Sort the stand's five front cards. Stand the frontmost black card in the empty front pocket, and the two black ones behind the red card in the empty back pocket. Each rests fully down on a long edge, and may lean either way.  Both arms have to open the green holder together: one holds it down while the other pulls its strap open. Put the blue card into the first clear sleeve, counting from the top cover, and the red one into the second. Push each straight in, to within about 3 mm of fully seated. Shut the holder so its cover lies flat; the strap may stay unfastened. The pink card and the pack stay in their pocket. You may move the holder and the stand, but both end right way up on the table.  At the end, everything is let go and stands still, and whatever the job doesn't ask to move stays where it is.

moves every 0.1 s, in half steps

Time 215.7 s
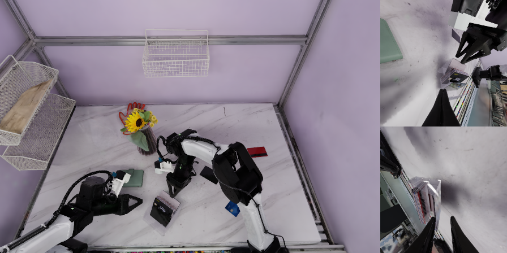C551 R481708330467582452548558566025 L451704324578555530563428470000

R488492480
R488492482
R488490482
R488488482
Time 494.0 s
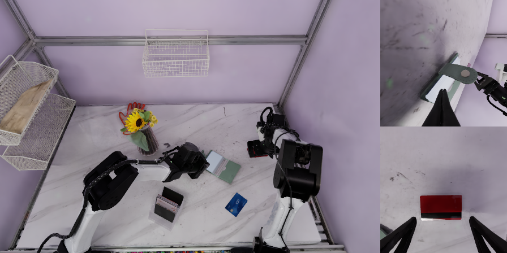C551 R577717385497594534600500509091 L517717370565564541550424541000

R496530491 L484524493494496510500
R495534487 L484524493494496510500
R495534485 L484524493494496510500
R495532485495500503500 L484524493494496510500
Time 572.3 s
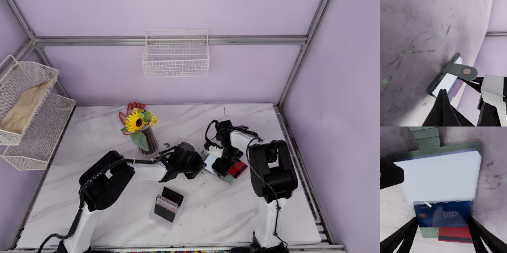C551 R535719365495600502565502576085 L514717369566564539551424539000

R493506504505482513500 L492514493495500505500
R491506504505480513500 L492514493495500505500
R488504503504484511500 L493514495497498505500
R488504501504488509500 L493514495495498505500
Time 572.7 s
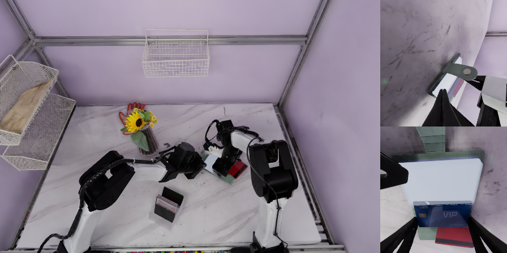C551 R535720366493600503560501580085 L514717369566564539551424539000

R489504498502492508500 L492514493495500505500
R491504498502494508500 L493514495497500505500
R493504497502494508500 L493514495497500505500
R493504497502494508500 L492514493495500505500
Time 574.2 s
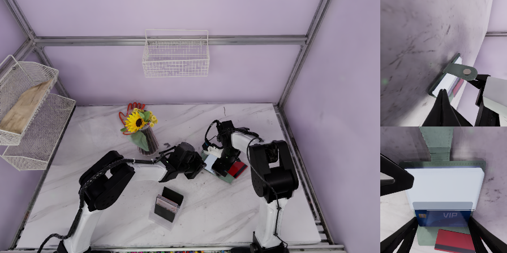C551 R533720367489599505557502582085 L514717369566564539551424539000

R490496508495500495500 L492514493495500505500
R486496511 L492514493495500505500
R485498514 L492514493495498505500
R485498514 L492514493495500505500
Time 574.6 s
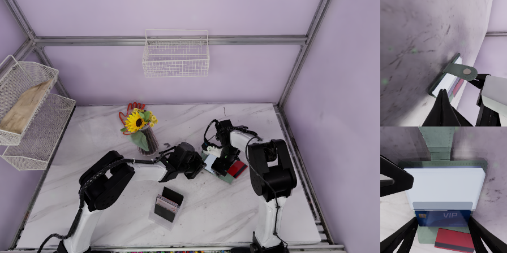C551 R533720367491600503557503582085 L514717369566564539551424539000

R485498514 L492514493495500505500
R485498514 L492514493495500505500
R485498514 L493514495495498505500
R485498514 L492514493495500505500
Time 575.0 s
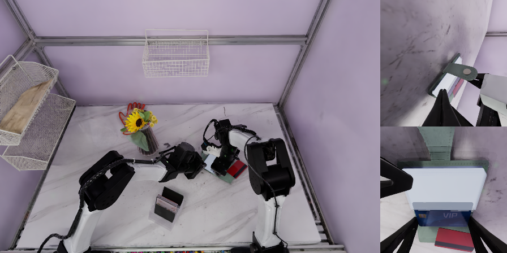C551 R533720367493600501557503582085 L514717369566564539551424539000

R486498511 L492514493495500505500
R486498509 L492514493495500505500
R488498509503500505500 L492514493495500505500
R488498509503500505500 L492514493495500505500
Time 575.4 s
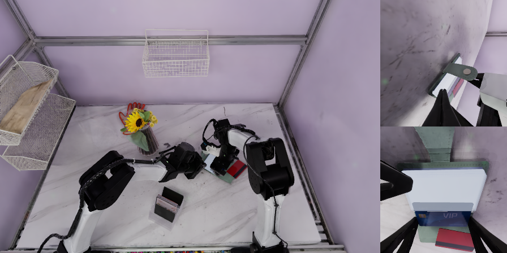C551 R533720367493600501558503581085 L514717369566564539551424539000

R490498508503500505500 L492514493495500505500
R490498508503500505500 L492514493495500505500
R491498508 L492514493495500505500
R493498508 L492514493495500505500
R493498508 L492514493495500505500
R493498506 L492514493495500505500
R495498505 L492514493495500505500
R495498505 L492514493495500505500
R495498505 L492514493495500505500
R495498505 L492514493495500505500
R497498505 L492514493495500505500
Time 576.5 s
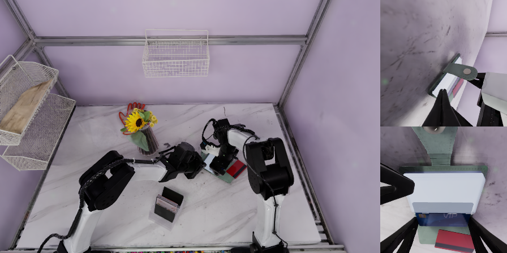C551 R532720367492600501558504581085 L513717369566564539551424539000

R497498505 L494514493495500505500
R498498502 L494514493495500505500
L494514491495500505500
L494514491495500505500
L496514491495500505500
L496514491495500505500
L496514491495500505500
L496514491495500505500
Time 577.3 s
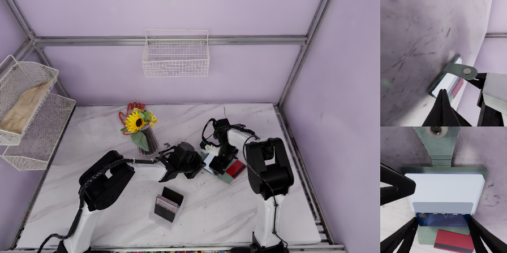C551 R531720368491600502558504582085 L513717370565564540551424539000

R502500500500500498514 L496514489495502505500
L496514489495502505500
R513502495498500492500 L496514489495502505500
R525510484497500484494 L496514489495502505500
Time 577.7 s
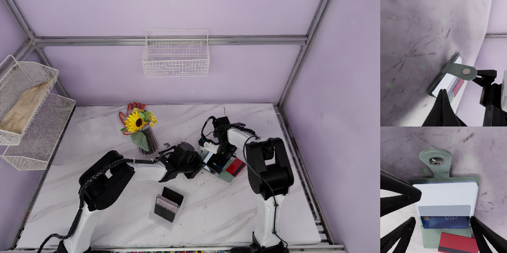C551 R528719370484599504558506581094 L513717370565564540551424539000

R527512484495500485495 L497514488495502503500
R525512482495500485495 L497514488495502503500
R525510482495500485500 L496514489495502503500
R525510482495500487500 L496514489495502503500
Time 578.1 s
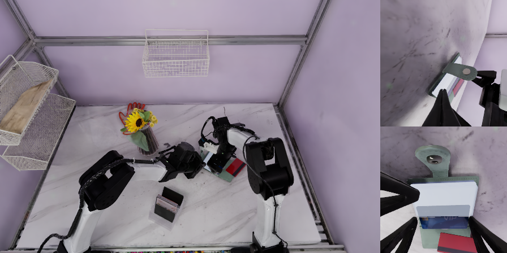C551 R529719370486599505558504581088 L513717370565564540551424539000

R521508485496500489500 L497514488495502503500
R516506488496500493500 L497514488495502503500
R511500494 L497514488495502503500
R507500494498500498507 L497514488495502503500
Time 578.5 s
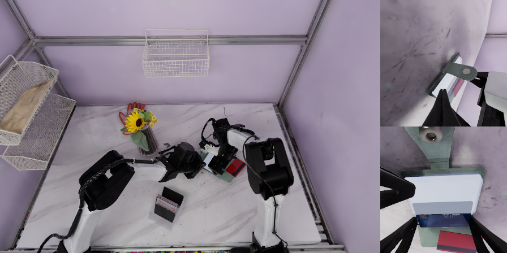C551 R531720369490599504558503582090 L513717370565564540551424539000

R503498497498500500507 L497514488495502503500
R502498498500500500505 L497514488495502503500
L497514488495502503500
L496514489495502503500
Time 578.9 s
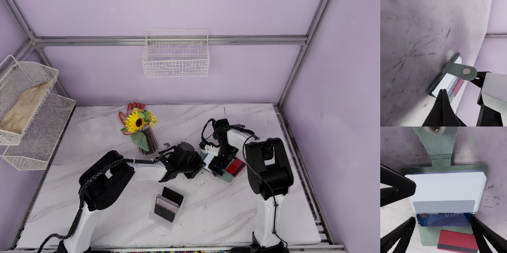C551 R531720368491600503557503582095 L513717370565564540551424539000

R500496502 L497514488495502503500
R498484502 L497504488495502503500
R498470502 L495492487495502503500
R497464503500512502500 L492488481496504501500
R495458507500524502500 L488484474500506498500
R491460514502538502500 L484484465501510496500
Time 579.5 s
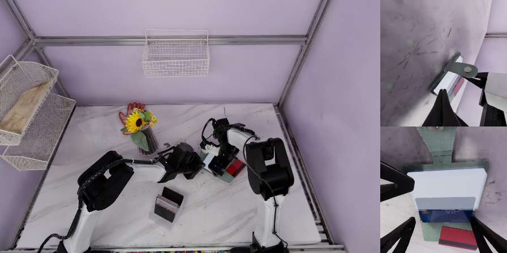C551 R531719367491600500561505579095 L512717369565564540551423539000

R489462517502548502500 L483482461505514493500
R489468517502554502500 L490480465506514490500
R487470517502558502500 L499472476508512488500
R487472517503558503500 L514452491509510486500
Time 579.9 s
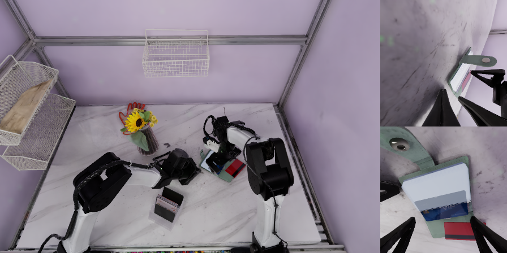C551 R531717367492600501578506562095 L507721364566565539553424538000

R485472517503558503500 L517452494507510486500
R485472517503558503500 L518452496506508489500
R484472520502558502500 L518452496506508489500
R484474520502558502500 L516452499506508489500
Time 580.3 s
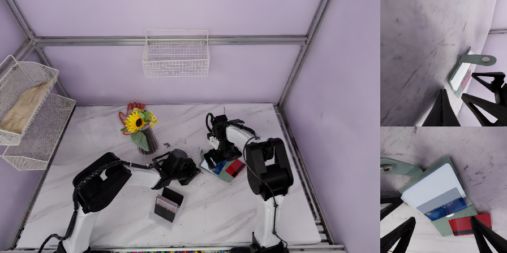C551 R530715368492600502592507539095 L507721364566565539553424537000

R486478519502560502500 L516452499506508489500
R487486515500560502500 L518454498506506489500
R487490515500560502500 L519456502506504489500
R485490517500558502500 L520456508508502488500
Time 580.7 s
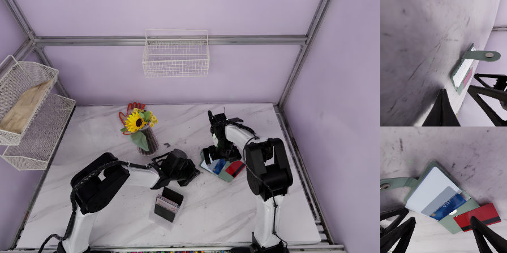C551 R529714368492600502599507513095 L507721362566566535555425538000

R486492519500558502500 L519458512510502488500
R486494519500558502500 L517458515512500487500
R487500517498560500500 L518458517512500487500
R487502515498560500500 L516460519512498489500
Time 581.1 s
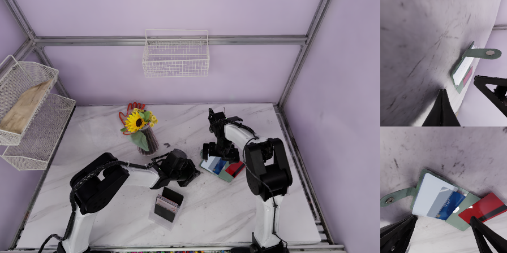C551 R527712369492600504599508486095 L507720361567566534554425538000

R487504515498558500500 L516462519512498489500
R487506515498558500500 L514468517510498490500
R489508517498558500500 L509478514507498492500
R491514516498552498500 L506486509
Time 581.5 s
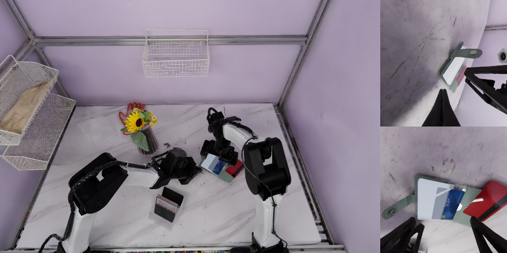C551 R526713370493600503592508461095 L508716363570562537551421535000

R491518516498546498500 L503494505
R493518516500534498500 L503496503
R494516518502526500500 L503496503
R494514518504522499500 L502496502
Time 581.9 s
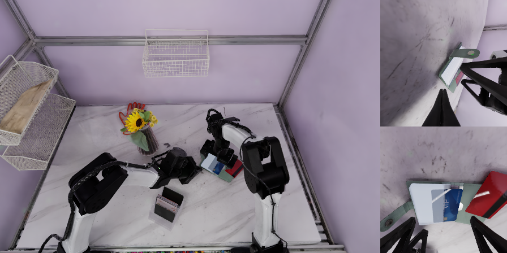C551 R526714370493600502584507447095 L509716363570561537551421534000

R494512518504516499500
R495512515502512498500
R496512511502506498500
R496512511
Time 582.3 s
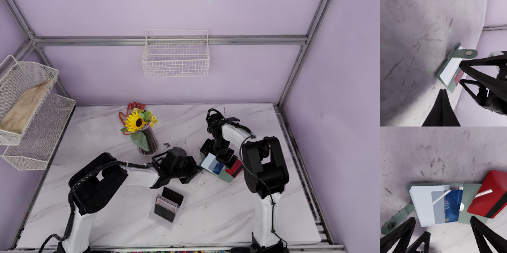C551 R526715370493600503582507443095 L509715363570561537550421534000

R496510511
R496510511
R496508511
R498504511
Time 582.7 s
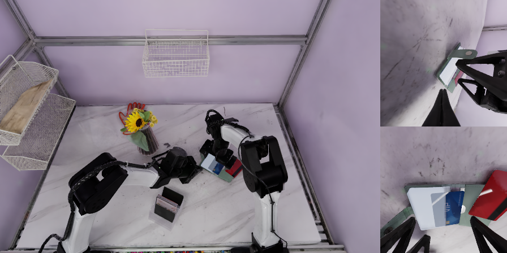C551 R526716370494600502582506443095 L509715363570560537550421535000

R498498511
R500494508
R499496504
hold
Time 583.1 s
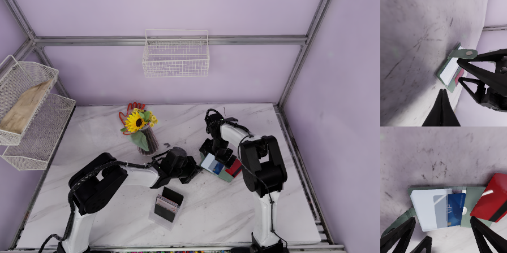C551 R526716371494600504581507442095 L509715363570561537550421535000

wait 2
L505500513498500502500
L511498524497498505500
L511500524
L504518520493498506500
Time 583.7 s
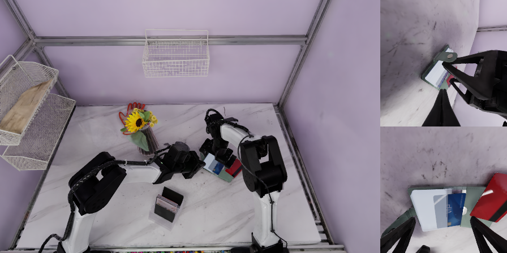C551 R526716371494600504581507442095 L512709367571558539548419533000

L495546513490498510500
L491554508488498511500
R498502500500500502500 L491562506490498510500
R497504503503500503500 L490568502490500510500
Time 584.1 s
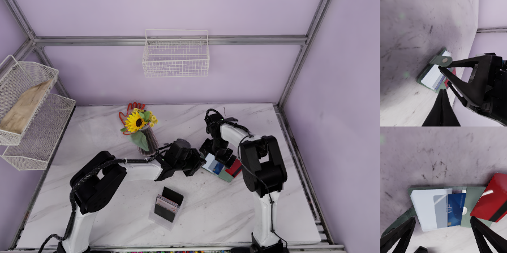C551 R525716372494600504581507442095 L513709369571560539549420534000

R497504503 L490566500490500508500
R496506501501500506495 L490562502491500508500
R495510497501500506495 L490556502493500508500
R497512495 L492552500493500508500
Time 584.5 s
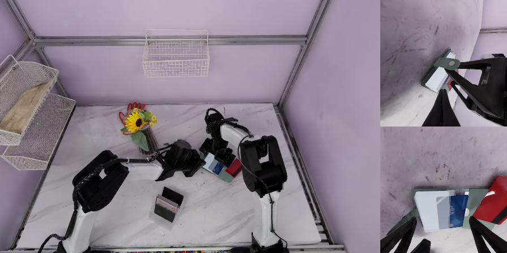C551 R525716373493600506581509443091 L513712369570561538550421535000

R498516492 L494550499493500506500
R498514490 L492548500493500506500
R498516490 L492548500495500505500
R499514488 L492546500495500505500
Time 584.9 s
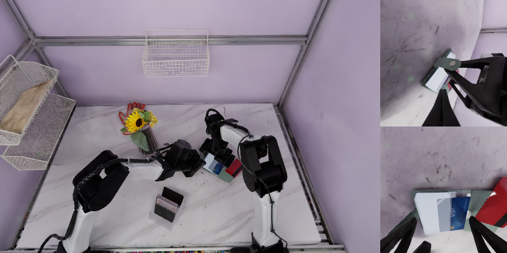C551 R525717373493600507581510443091 L513712369570561538550421535000

R499514488 L492546500495500505500
R499512488 L494540499495500505500
R499512488 L496524501
R499512488 L500506500
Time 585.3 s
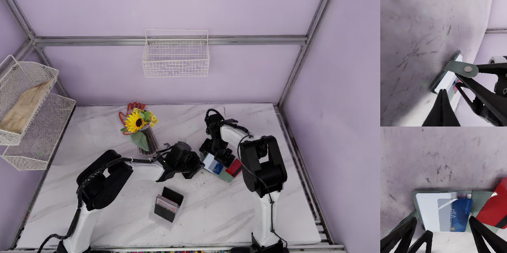C551 R525718373493599507581510443091 L512717369569563536551423537000

R499512488 L498506500
R501510487 L498506500
R500506492 L498506498
R502502498 L498506498
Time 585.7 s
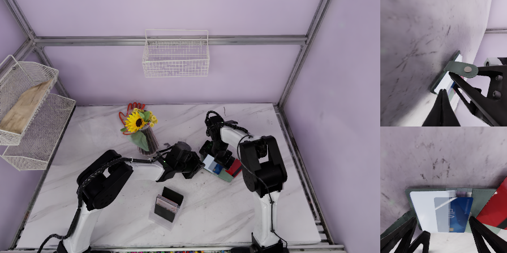C551 R524719371492600505581510443091 L512717369569563536551422537000

L498506498
L498506498
L498506498
L498504498
L498504498
R500500502 L498506498
L498504498
R500502502500500498500 L500504498
R502502500 L499504496
L499504496
L499504496
L499504496
L497504497
L497504497
L497504497
L497504497
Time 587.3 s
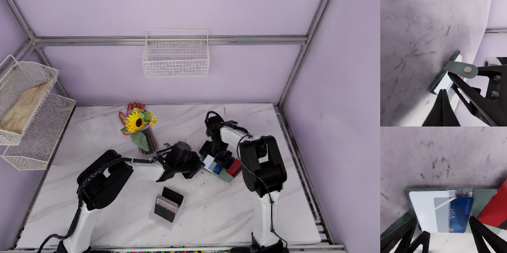C551 R524719371492600505581510443091 L512717369569563536551422537000

L498504498
L497504497
L499504496
L500504498
L498504498
L498504498
L499504496
L500504498
L500504498
R498500500 L498504498
R498502500 L498504498
L500504498
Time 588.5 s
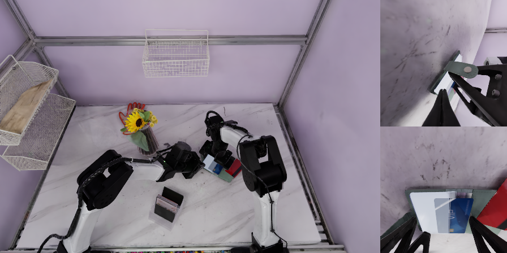C551 R525719372492600505581509443091 L512717369569563536551422537000

R500504500 L500504498
R500502500 L500504498
L500504498
R500500500500500500495
R500500500500500500495
R500500500500500500495
R500500500500500500495
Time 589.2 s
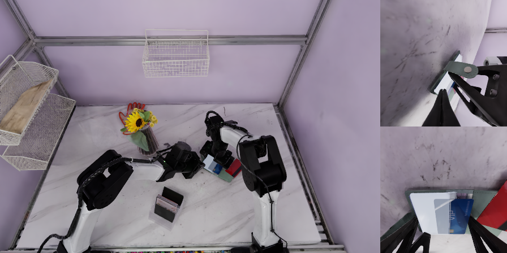C551 R525719372492600505581510443085 L512717369569563536551422537000

R500500500500500500495
R500502498500500500495
R500502498
hold
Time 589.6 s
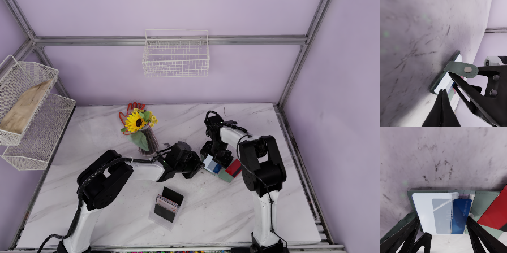C551 R524719372492599506581510443079 L512717369569563536551422537000

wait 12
R500500498
R498500500
R496500501
R495500503
R493500506498502498495
R491500506498502498495
R491500506498500498495
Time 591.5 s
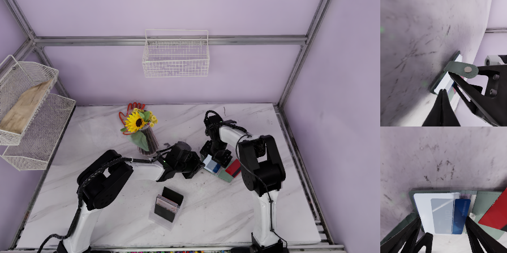C551 R524719373492600506581510443075 L512717369569563536551422537000

R491498506500500500495
R491498506500500500495
R491498506500500500495
R491498506498500498495
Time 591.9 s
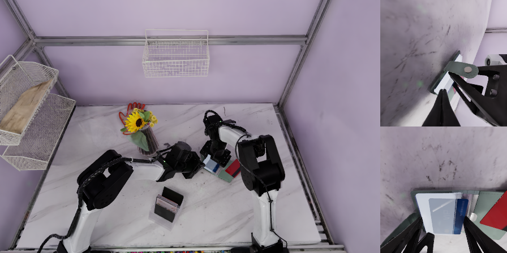C551 R523719373492599506581510443068 L512717369569563536551422537000

R493498506498500498495
R495500503500502500495
R495500503500502500495
R497500503500502500495
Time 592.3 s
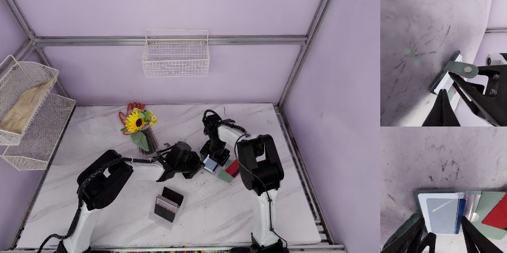C551 R522719374492600506581510443062 L512717369569563536551422537000

R498500502500500500495
R498500500500500498495
hold
hold
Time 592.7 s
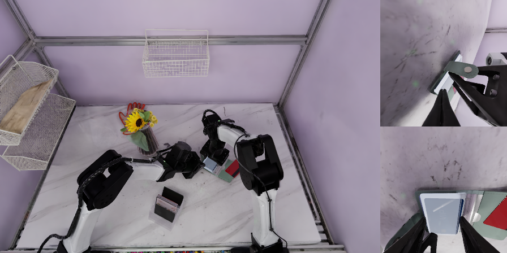C551 R522719374492599506581510442057 L512717369569563536551422537000

hold
hold
hold
R502500500498500500495
R502500500498500500495
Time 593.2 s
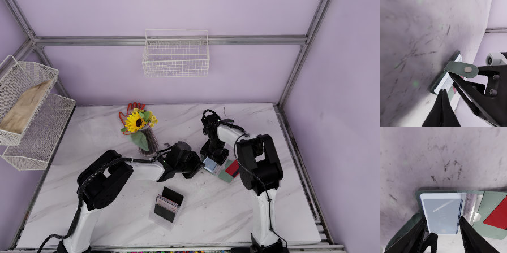C551 R522719374492600506581510442056 L512717369569563536551422537000

R502500500498500500495
R502500498500500500495
R502500498500500500495
R502500498500500500508
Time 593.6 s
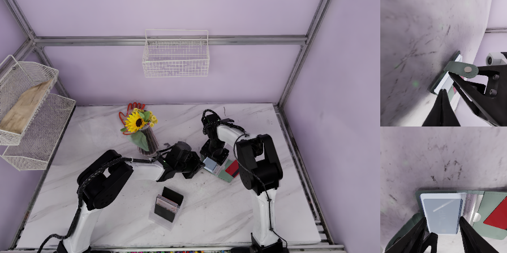C551 R522719374492600506581510442055 L512717369569563536551422537000

hold
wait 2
L494496493500500500508
L491492486
L485490477502500500500
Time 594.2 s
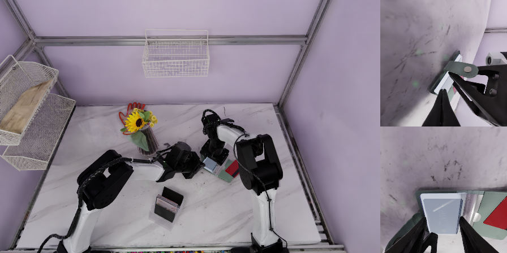C551 R522719374492600506581510442055 L512717369569562537551422536000

L479488468505502497500
L477488468
L483488471
R502498498504500507500 L502468489509502494500
